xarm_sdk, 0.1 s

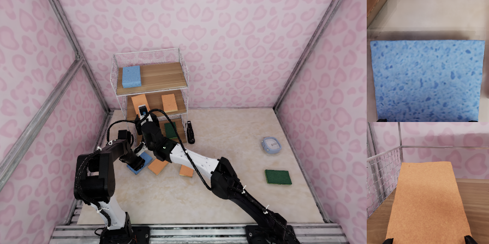R 460 244 267, 94 35 -3, 35 -94 1, 54. L 336 302 18, 19 -17 -97, -64 -77 1, 62. Camera -113 57 894, 64 0 -77, -1 -100 -1
right.set_servo_cartesian([459.9, 243.5, 266.7, 163.7, -88.1, 36.6])
right.set_gripper_position(495)
left.set_servo_cartesian([336.3, 302.4, 18.0, 179.6, -14.5, -39.6])
left.set_gripper_position(568)

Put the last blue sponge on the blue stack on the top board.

right.set_servo_cartesian([460.0, 243.7, 266.7, 163.6, -88.1, 36.7])
right.set_gripper_position(130)
left.set_servo_cartesian([335.9, 302.4, 17.7, 179.6, -14.5, -39.5])
left.set_gripper_position(191)
